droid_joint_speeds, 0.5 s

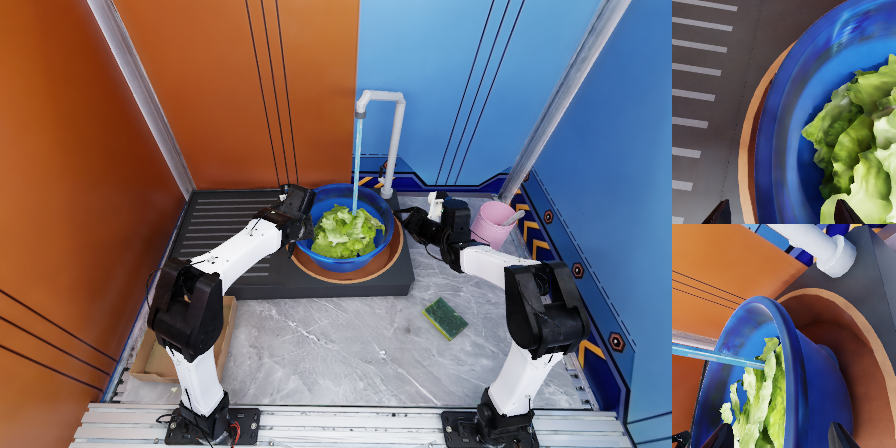R joints 9 106 62 19 -27 49, 496 -151 161, 73 57 -36, 5 -58 -82, 51. L joints -26 106 85 -34 -19 -31, 458 153 160, 64 7 -76, 18 -98 6, 56. Camera -121 31 860, 65 1 -76, 1 -100 0

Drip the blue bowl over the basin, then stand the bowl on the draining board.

[0.00, 0.00, 0.00, 0.00, 0.00, 0.00, 0.45, 0.04, -0.06, -0.13, 0.12, 0.00, 0.05, 0.42]
